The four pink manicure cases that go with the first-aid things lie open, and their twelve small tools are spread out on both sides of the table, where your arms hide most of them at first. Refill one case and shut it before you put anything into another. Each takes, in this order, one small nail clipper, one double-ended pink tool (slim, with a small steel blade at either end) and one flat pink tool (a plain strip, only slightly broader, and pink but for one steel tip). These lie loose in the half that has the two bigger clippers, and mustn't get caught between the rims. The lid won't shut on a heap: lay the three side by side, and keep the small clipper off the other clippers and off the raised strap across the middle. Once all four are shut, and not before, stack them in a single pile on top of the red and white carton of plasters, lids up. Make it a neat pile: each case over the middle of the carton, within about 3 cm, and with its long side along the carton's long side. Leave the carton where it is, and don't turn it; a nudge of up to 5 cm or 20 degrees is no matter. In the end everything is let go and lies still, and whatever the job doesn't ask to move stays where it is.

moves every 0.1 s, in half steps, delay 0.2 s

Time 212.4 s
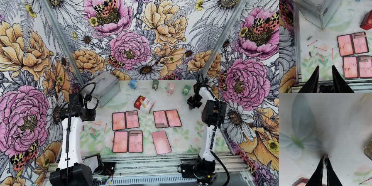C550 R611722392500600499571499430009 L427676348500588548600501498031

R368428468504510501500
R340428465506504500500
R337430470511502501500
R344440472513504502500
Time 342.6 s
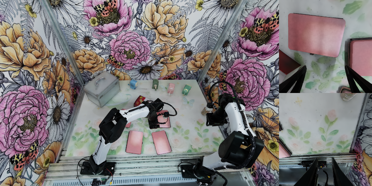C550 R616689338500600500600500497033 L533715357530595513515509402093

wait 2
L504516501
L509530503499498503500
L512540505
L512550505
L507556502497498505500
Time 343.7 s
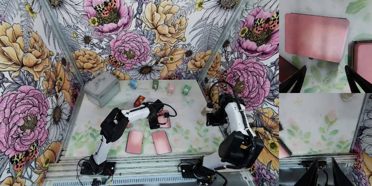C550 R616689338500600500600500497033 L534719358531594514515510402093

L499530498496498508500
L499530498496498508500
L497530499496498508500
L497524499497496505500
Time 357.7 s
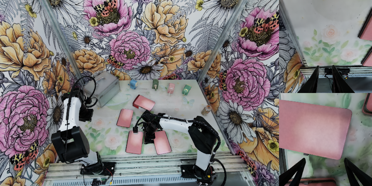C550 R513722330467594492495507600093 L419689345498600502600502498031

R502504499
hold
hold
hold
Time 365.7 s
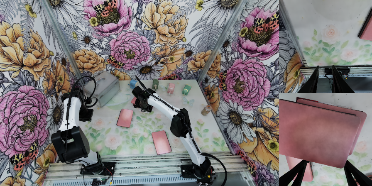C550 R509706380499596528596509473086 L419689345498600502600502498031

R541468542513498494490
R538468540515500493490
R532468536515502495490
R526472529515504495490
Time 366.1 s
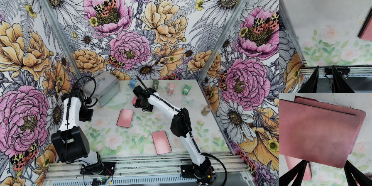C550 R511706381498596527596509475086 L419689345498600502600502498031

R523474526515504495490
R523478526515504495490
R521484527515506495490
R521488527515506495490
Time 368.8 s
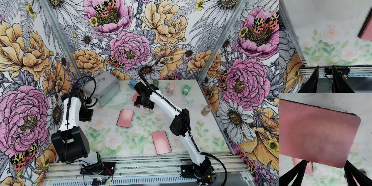C550 R512700382497596526597509477086 L419689345498600502600502498031

R522488529518504492490
R515478527519502494490
R510460530523504499490
R512454530525504498490
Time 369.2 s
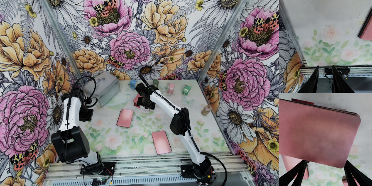C550 R514705383500597523597505478086 L419689345498600502600502498031

R513454527522504497490
R514450525522504497490
R514450525522504497490
R514450525522504495490
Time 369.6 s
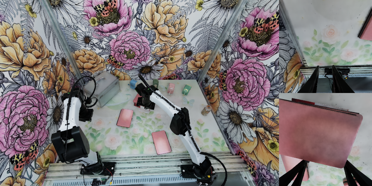C550 R514706383499597524597506478086 L419689345498600502600502498031

R514450525522504495490
R514452523520504496490
R512456519516504497490
R509468514512502498490
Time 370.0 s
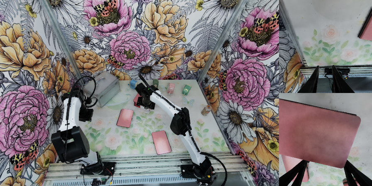C550 R514705384500596527597506478086 L419689345498600502600502498031

R505486509506502498490
R503498503
R501504502
R502508499
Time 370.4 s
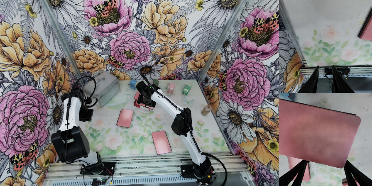C550 R515699386501594533597507477086 L419689345498600502600502498031

R501510497
R503514497
R503514497
R501514497
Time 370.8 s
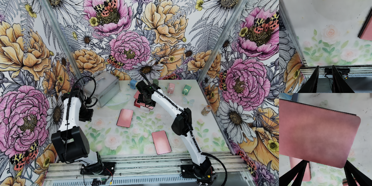C550 R515698387500594534597508477086 L419689345498600502600502498031

R499514498
R499512498
R499512498
R497512499
R497512499
R497510499
R499506498
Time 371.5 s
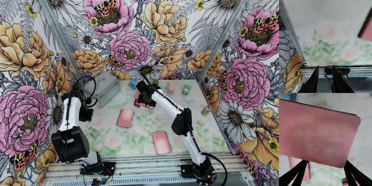C550 R516698387501594534597507477086 L419689345498600502600502498031

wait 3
R497508497
R495514497
R495522497
R494522500
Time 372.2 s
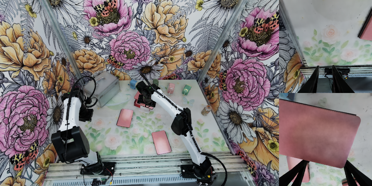C550 R516700387502595533597506477086 L419689345498600502600502498031

R492520501
R490516501504498505490
R490512501504498505490
R490504501506498506490
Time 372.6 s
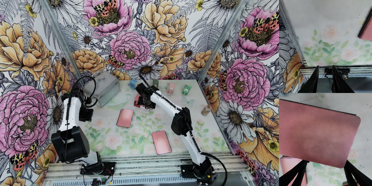C550 R516706386503595531597504477086 L419689345498600502600502498031

R492500501506498505490
R492500501504498505490
R492500501
R492500501
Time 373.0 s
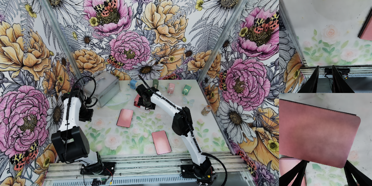C550 R516707386502595532597505477086 L419689345498600502600502498031

R492500501
R492498501
R492500501
R492500501
R492500502
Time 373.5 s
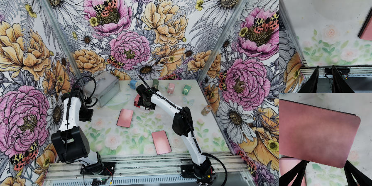C550 R516707386502595532597506477086 L419689345498600502600502498031

R494500502
R494498502
R494500502
R494498502
R497500503
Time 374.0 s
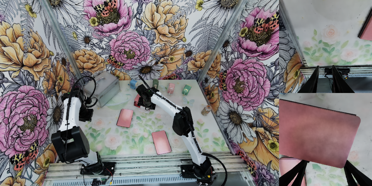C550 R516707386502595533597506477086 L419689345498600502600502498031

hold
hold
hold
hold
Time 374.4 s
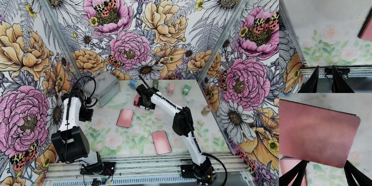C550 R516707387501594533597507478086 L419689345498600502600502498031

hold
R499500498500502500514 L515502501501494502500
R499500498500500500509 L528506504501486502500
R500486494499502498507 L563516520510456505512
R502474487 L589520537520426510512
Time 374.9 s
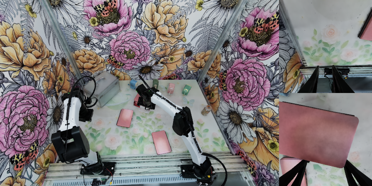C550 R515707387500594534597508478090 L419690344498600501600502500031

R513448475497496499500 L618522553531396511518
R528430462496490499500 L628520566541374510511
R578440435489480497490 L638526563542372506517
R622444415484472495490 L645534555540374500512
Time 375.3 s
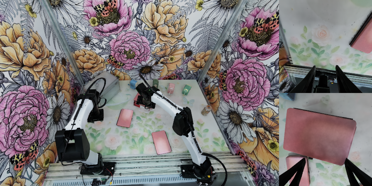C550 R514703387498594535597510479093 L436695347493600502596506526050

R658458402478474490486 L655548545535380497517
R669468411478478490491 L656560536530382495511
R664480408475478489488 L647564527526392496516
R660488401473476488492 L638558523524400497511
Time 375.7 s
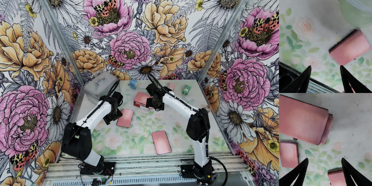C550 R532696375496596527599508488078 L460702351487599511574502568072

R658486397472476490488 L620540527524422497512
R659484393472474490492 L605532527520442498507
R658484391472474490488 L574520521516464499506
R654484390472472492492 L552512517511480501500
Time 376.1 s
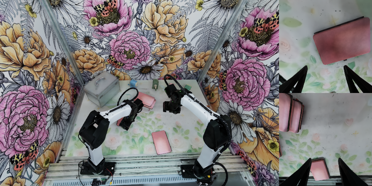C550 R558693364497598519600504494062 L482713351482598510543498590089

R650490391470472493488 L527502512509488501500
R648492392471472495492 L514494512507494502500
R644496398471478495488 L505492509507496502500
R641498401473482496492 L505492509505498503500
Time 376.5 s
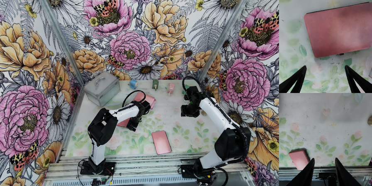C550 R584690354499599513600501499047 L490717352481597512533495594093

R618500410477490499491 L504494507
R600504418477496501495 L504494507
R562504432480498504500 L502496506
R536504442482502504500
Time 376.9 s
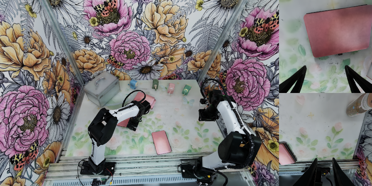C550 R607689346501600509600499500035 L491716353481597512532494595093

R510504453483500505500
R495504458483498505500
R490504461483498505500
R488504462483500505500
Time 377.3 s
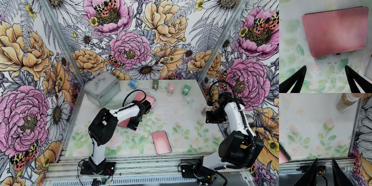C550 R617689343502600507600498497033 L491716354480597514532493595093

R488504462483500505500
R488504462483500505500
R489502466485500505500
R493502471489500504500
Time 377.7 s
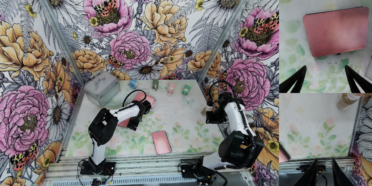C550 R617689342502600507600498498033 L491716354480597514532493595093

R495502478492500502500
R498502488
R501498496
hold
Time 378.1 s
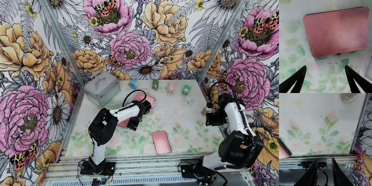C550 R616690338499600501600501498033 L491716354480597514532493595093

hold
hold
R501498502
hold
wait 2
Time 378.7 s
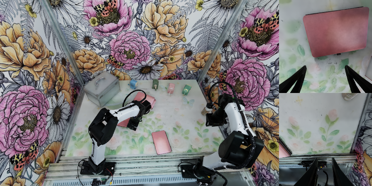C550 R616690337499600500600501498033 L491716354480597514532493595093

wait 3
L496512501
L490526503
L489536504
L488544502500498500500
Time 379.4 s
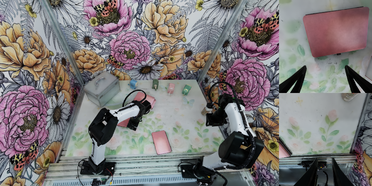C550 R616689338499600500600501498033 L491716354480597514532493595093

L491540505
L494534506
L494522508
L493516504
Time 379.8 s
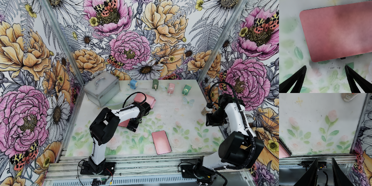C550 R616690338499600501600501498033 L490721353479597513532494595093

L493510504
L492510501
L490510501
L490510501
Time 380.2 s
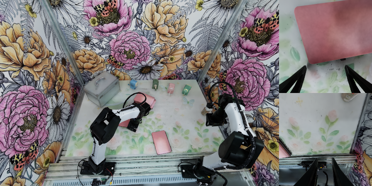C550 R616690338499600501600501498033 L491722354480597514532493595093

L492508501
L496504501
hold
hold
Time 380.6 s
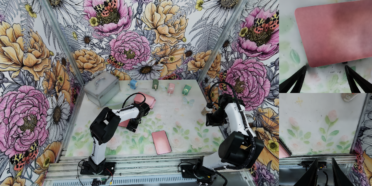C550 R616690338499600501600501498033 L489723354479597514531493595093

hold
L497500511
L497500522
L496500528
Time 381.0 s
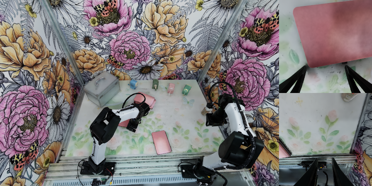C550 R616690338499600501600501498033 L489724354480597514531493595093

L498500532
L491500524
L485502519
L479502513
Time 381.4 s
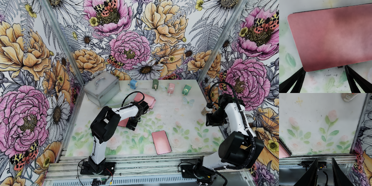C550 R616690338499600501600501498033 L488724357480597513530493595093

L476502512
L481500506
L482500504
L485500499503500503491
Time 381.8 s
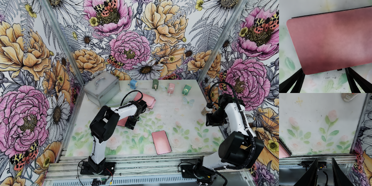C550 R616690338499600501600501498033 L486724358481597513531494595093

L486500494503498503491
L486500496503498503481
L487498498503498503486
L490498501503498503490
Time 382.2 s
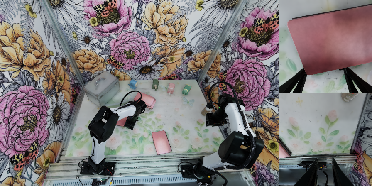C550 R616690338499600501600501498033 L485724358481597513532494594083

L490498501503498503491
L490498501503498503491
L490498501
L490498501
L490498501
L490498501
L490498501
L490498501
L490498501
L490482501
L490466501
L480430490496498508490
L471394476491498511490
L474362477491510511490
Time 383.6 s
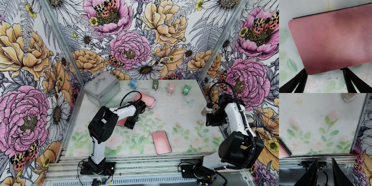C550 R616690338499600501600501498033 L485724357481597512532495594080

L481346479490524509490
L506352511502544499490
L527366540510560493490
L537398556513576489490
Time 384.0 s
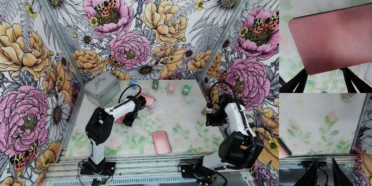C550 R616690338499600501600501498033 L483708356478597508537501593080

L538420561512588490490
L535444556506596494490
L537456557506600494490
L540470559505602494490
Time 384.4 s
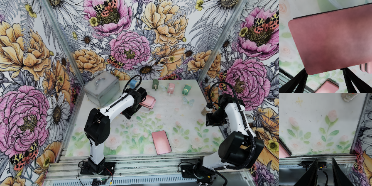C550 R616690338499600501600501498033 L487696364486597517566496575080

L542476558505604494490
L543478556504604492490
L542474554505604490490
L541472550503604489490
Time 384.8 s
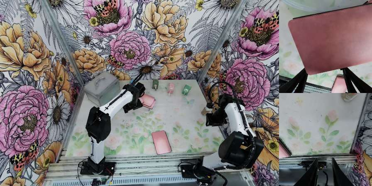C550 R616690338499600501600501498033 L489695371495598518593498537080

L538472547503604489490
L536474541501604489490
L532478536499602490490
L539472563508586487490
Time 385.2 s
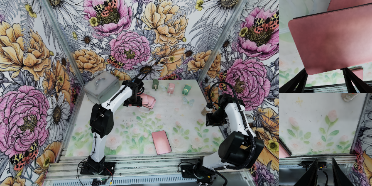C550 R616690338499600501600501498033 L492695379504599515599497490080

L545470589518570484490
L544480587522552483490
L539492571520542485490
L529502533511528488490
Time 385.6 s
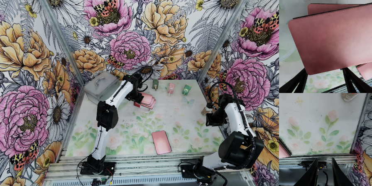C550 R616690338499600501600501498033 L496695390511599513589496454080

L527504512507520487490
L525494507507512487490
L526482509508508485490
L525468511510506486490
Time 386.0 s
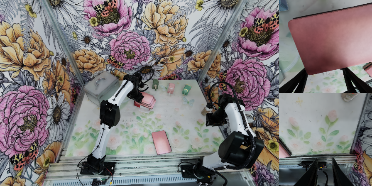C550 R616690338499600501600501498033 L496699394512598512582497444080

L526470509510504486490
L526468509510504486490
L526468509510504486490
L523468507511504488490
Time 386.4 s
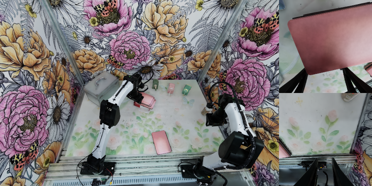C550 R616690338499600501600501498033 L496701394513599511582496442080

L519468507510502491490
L514470504508502491490
L508472504506500494490
L505478503505500496490
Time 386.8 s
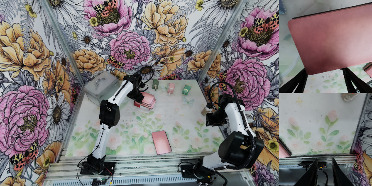C550 R616690338499600501600501498033 L498700395516598513581494442080

L503488503
L503496501
hold
hold
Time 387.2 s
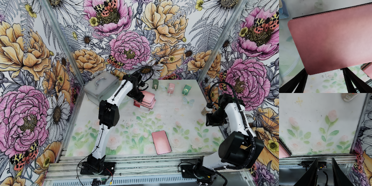C550 R616690338499600501600501498033 L498697395519597515581493441080

L503506503
L501514504
L502522506
L501530504
L498534501
L498534501
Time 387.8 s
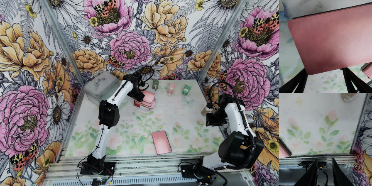C550 R616690338499600501600501498033 L499698396519597516581494441080

L497526499
L497518499
L497514497
L497510497
